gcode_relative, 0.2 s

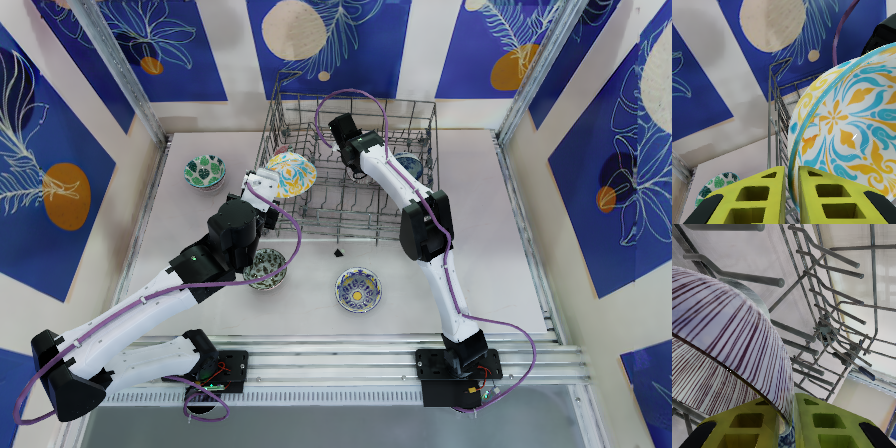R 556 -127 138, 62 -37 -69, 55 -42 72, 6. L 304 138 348, 98 -10 -15, -15 -93 -33, 4. Camera -160 -20 960, 51 1 -86, -1 -100 -1

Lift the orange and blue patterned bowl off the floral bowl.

T1 G91 G1 X0.5 Y-1.1 Z0.3 A0.2 B0.1 C0.0 S0.0
T2 G91 G1 X0.0 Y0.0 Z0.0 A0.0 B0.0 C0.0 S0.2
